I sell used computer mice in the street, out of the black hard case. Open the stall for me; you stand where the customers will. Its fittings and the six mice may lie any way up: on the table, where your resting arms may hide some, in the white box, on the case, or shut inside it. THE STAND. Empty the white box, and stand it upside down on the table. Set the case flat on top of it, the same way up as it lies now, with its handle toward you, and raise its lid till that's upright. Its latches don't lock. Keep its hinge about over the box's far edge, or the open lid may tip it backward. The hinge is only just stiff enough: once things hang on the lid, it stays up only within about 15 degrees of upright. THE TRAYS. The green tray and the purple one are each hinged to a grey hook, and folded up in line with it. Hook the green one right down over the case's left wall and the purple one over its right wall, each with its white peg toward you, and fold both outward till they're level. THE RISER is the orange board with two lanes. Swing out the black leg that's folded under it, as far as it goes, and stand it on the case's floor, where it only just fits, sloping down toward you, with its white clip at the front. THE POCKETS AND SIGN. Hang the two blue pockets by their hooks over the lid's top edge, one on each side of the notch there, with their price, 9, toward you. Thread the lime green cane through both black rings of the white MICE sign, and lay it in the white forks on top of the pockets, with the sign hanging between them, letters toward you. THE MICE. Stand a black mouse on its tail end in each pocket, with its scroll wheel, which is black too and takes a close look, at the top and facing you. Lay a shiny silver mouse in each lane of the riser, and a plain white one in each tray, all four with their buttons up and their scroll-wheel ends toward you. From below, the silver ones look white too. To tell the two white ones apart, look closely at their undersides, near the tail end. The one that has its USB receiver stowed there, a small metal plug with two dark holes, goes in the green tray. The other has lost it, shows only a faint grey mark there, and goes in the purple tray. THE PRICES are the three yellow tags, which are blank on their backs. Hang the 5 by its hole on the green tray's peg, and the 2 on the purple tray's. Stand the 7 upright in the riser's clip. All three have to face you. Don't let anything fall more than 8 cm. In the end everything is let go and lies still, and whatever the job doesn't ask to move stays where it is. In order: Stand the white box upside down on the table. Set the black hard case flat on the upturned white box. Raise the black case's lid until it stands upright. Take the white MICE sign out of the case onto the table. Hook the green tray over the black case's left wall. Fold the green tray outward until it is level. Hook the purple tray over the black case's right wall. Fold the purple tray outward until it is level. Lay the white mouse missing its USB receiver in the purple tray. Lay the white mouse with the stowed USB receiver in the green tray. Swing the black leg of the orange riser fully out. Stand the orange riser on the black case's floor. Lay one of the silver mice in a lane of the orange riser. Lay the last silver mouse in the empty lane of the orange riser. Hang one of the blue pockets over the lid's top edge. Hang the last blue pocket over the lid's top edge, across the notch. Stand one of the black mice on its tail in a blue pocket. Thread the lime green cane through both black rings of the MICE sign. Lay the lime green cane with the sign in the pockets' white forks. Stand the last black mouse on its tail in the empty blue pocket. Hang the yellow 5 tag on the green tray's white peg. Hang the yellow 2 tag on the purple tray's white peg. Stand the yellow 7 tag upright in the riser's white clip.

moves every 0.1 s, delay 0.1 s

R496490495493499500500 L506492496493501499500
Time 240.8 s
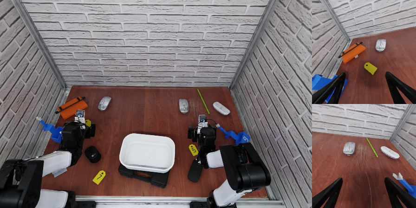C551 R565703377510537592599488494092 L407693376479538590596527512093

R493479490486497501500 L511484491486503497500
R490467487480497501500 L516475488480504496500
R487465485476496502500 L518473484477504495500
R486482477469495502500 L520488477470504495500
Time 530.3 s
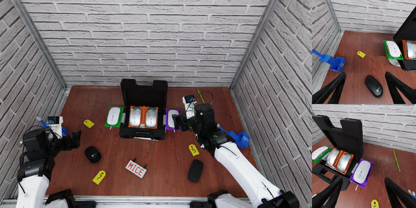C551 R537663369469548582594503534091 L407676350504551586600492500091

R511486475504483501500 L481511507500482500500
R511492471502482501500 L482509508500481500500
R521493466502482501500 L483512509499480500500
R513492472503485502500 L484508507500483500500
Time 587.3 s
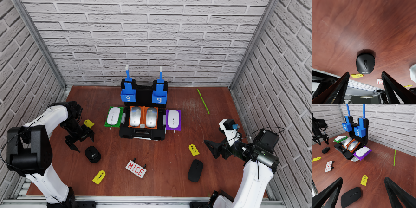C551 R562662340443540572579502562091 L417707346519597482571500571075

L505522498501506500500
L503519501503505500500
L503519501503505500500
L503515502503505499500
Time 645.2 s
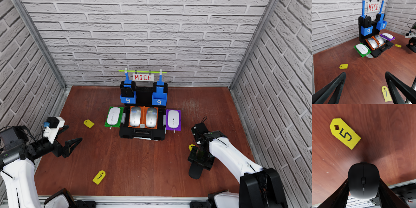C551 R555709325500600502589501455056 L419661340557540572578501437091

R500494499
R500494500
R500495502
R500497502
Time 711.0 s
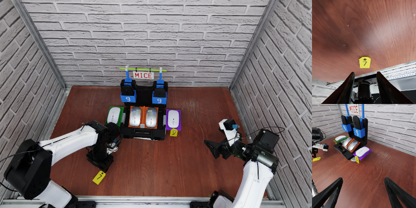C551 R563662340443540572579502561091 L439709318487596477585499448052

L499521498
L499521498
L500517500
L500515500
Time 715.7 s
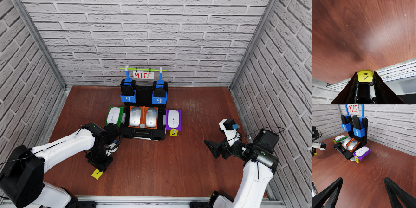C551 R563662340444540572579501561091 L441704319491599486585500447035

L520472526520491495500
L520478526520490496500
L521480530522490495500
L524479535524490493500
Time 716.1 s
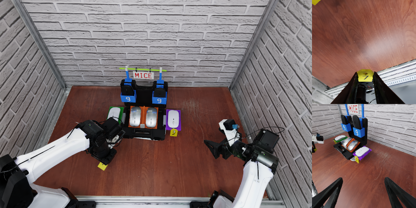C551 R563662340444540572579501561091 L448695326497600505587505451035

L526478538526490491500
L528477540527490490500
L528477541528489490500
L529476543528489489500
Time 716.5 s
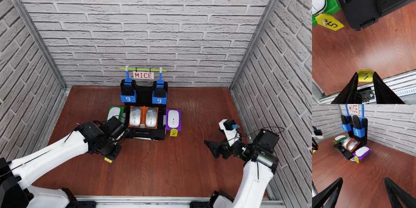C551 R563662340444540572579501561091 L454690332501597524590510457035

L529476544529489489500
L530475544529489488500
L530475544530489488500
L529476544530489488500
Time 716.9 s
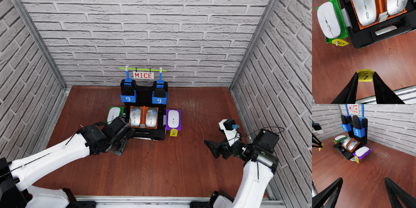C551 R563662340444540572579501561091 L462685341506589546593512465035

L528479543529489488500
L527484542528489489500
L527488541527489489500
L528489540528489489500
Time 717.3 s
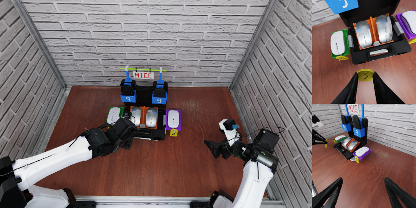C551 R563662340444540572579501561091 L470679350510574566596511473035

L528488540528489488500
L527486540529489487500
L526486538528490487500
L522487534526491488500
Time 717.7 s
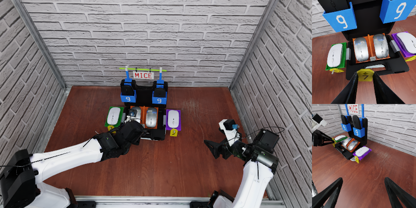C551 R563662340444540572579501561091 L477679359509558581598510482035

L519487529523492490500
L515490524520493491500
L511493520517494492500
L508496516515495493500
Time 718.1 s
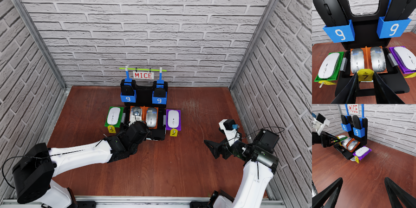C551 R563662340444540572579501561091 L483678366508542590599506488035

L507498514513495494500
L506499512512495495500
L506500511511496495500
L505501510510496495500
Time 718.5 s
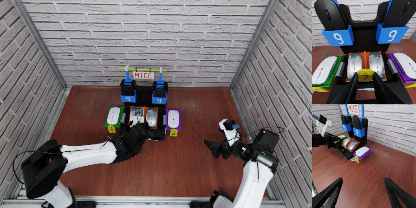C551 R563662340444540572579501561091 L486678370507533594600504491035

L503501508508497496500
L501500506507497496500
L500500504505497497500
L499501503504498498500
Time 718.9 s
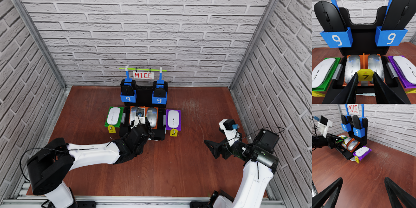C551 R563662340444540572579501561091 L487678371507528596600502492035

L499503502503498499500
L499504502503498499500
L499503502503498498500
L500501502502499498500
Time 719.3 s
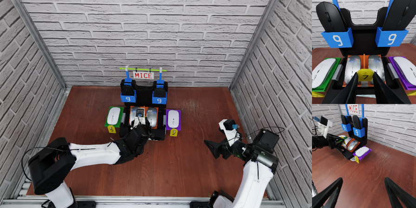C551 R563662340444540572579501561091 L487678372506527596600502494035

L500497501
L501496501
L500498500
hold
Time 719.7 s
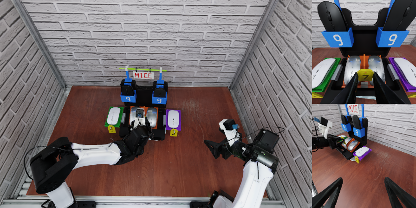C551 R563662340444540572579501561091 L487678372505525597600500494035

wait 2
L499502500
L498504499
L497506499
L497506499
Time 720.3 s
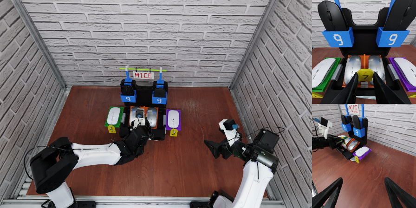C551 R563662340444540572579501561092 L486679372505525597600501494035

L498503500
hold
hold
hold
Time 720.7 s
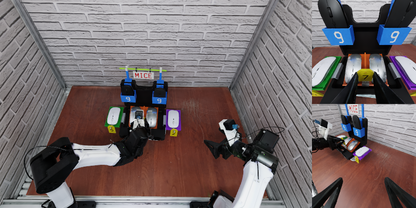C551 R563662340444540572579501561092 L486680371505525597600501494035

hold
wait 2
L501501498
L502501497
L501500497
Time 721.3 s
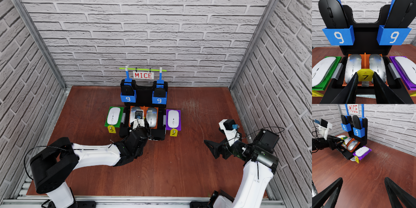C551 R563662340444540572579501561092 L486680371505525597600500494035

hold
L501499498
L501499498
L501499498
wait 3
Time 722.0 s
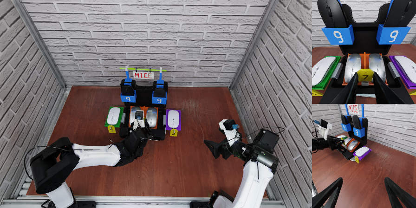C551 R563662340444540572579501561092 L486680371506525597600501494035

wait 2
L499502500
L499505500
L499508500
L500510501
L501511501
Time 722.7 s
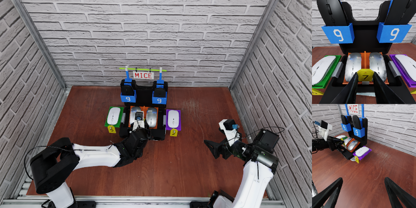C551 R563662340444540572579501561092 L486681370506526597600501494035

L501513502
L501511502
L501510502
L501513502
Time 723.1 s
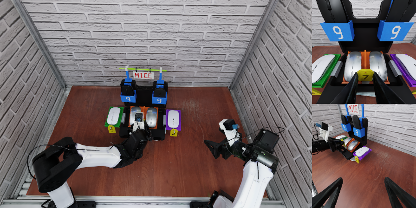C551 R563662340444540572579501561092 L486683371506525597600500494035

L501513501
L501512501
L500511501
L500511501
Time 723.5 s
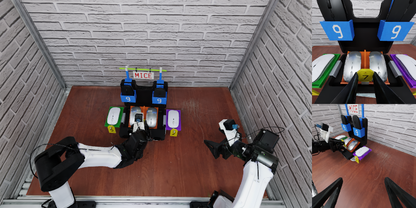C551 R563662340444540572579501561092 L486684371506524597600499494035

L500511500
L500511500
L500510500
L500506500
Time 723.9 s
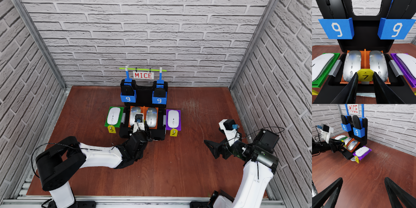C551 R563662340444540572579501561092 L486685371505524597600500494035

hold
hold
hold
L500500500500500500515
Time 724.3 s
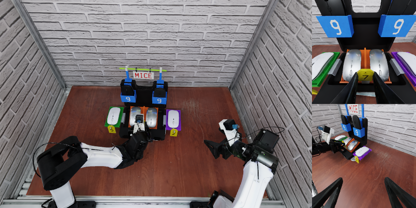C551 R563662340444540572579501561092 L486686371505525597600500494035

L500500500500500500515
L500500500500500500510
hold
hold
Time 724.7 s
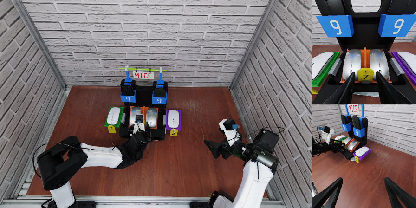C551 R563662340444540572579501561092 L486687371505525597600501494049

hold
L500498493
L499496484
L493489473499503500500
L486478467499504499500
L485470475501503497500
L477464489500508497500
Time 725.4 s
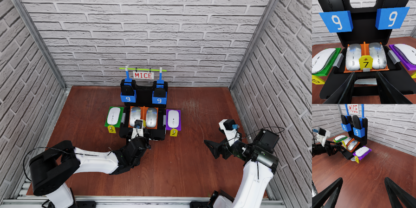C551 R563662340444540572579501561092 L484686363509528596599503490049

L469468499498514500500
L460468503496520503500
L460463505496524503500
L467466501496528504540
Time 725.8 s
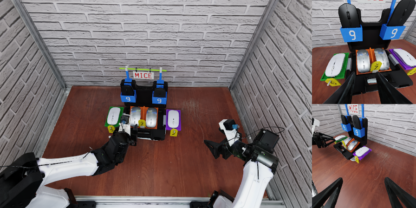C551 R563662340444540572579501561092 L472675363519529594598500481049

L470473496494531507540
L474481491493532508525
L477481488493532507500
L488478486496529504500
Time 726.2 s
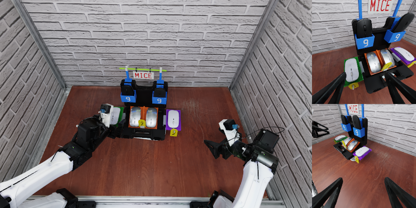C551 R563662340444540572579501561092 L456668365534536587593501463090

L488476483498526502500
L484476480500523502500
L478473481501519501500
L474472478503515501500
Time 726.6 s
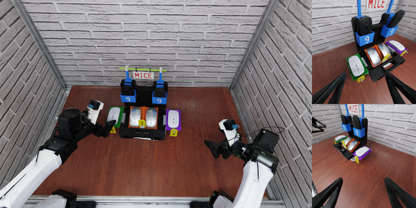C551 R563662340444540572579501561092 L446665363548543577585499447091

L475474474504513500500
L474478471504511500500
L474483468504510500500
L476485466505509501500
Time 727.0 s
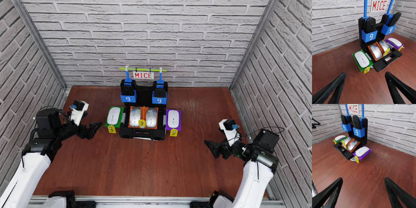C551 R563662340444540572579501561092 L433662358551543574583498444091

L479488466505509501500
L490487472505509501500
L496490475505509500500
L498490477505509500500
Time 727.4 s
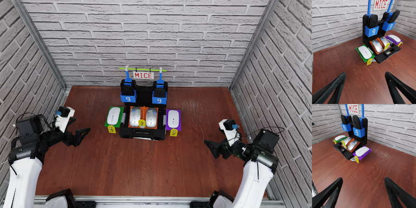C551 R563662340444540572579501561092 L424662351552544573582498443091

L496490478506507501500
L497490480506506501500
L501489483506506501500
L502488486506506501500
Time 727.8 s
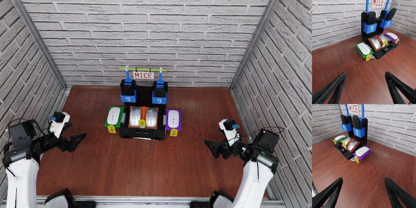C551 R563662340444540572579501561092 L420664346554544572581497441091

L502487488506505501500
L501487489506505501500
L500487489506504501500
L500488490506504500500
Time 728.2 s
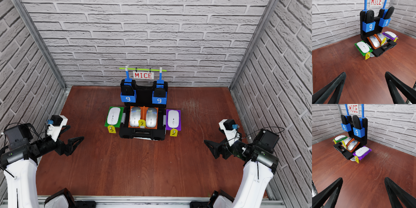C551 R563662340444540572579501561092 L419664343555544571580498440091

L502488492505504500500
L504487495505504500500
L505486497505504500500
L505485498506503500500
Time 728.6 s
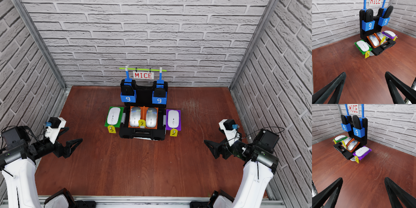C551 R563662340444540572579501561092 L418665341555544571579498439091

L504485498506503500500
L504485498505503500500
L503487498505502500500
L503491498503501500500
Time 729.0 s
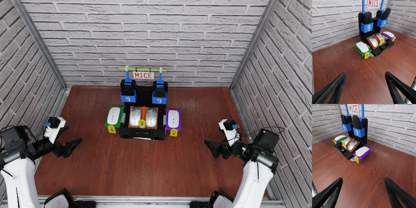C551 R563662340444540572579501561092 L418663341557542571578500438091

L502497498
hold
hold
hold
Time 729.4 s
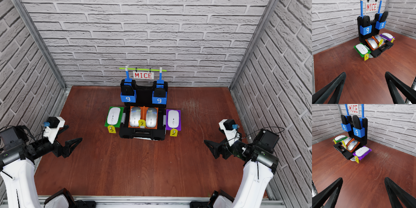C551 R563662340444540572579501561092 L419661340557540571578501437091

hold
hold
hold
hold
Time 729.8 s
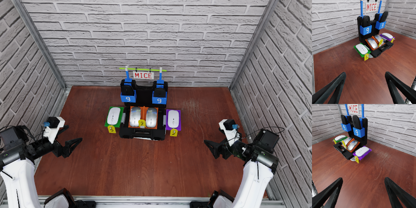C551 R563662340444540572579501561092 L419661340557540571578501437091

hold
hold
hold
hold
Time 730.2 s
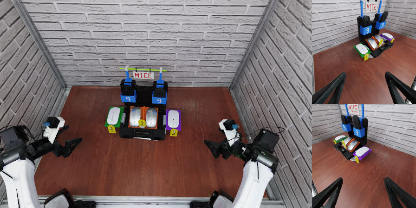C551 R563662340444540572579501561092 L419661340557540571578501437091

hold
hold
hold
hold
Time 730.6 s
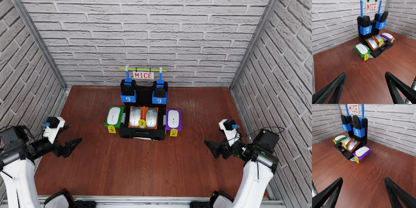C551 R563662340444540572579501561092 L419661340557540571578501437091

done
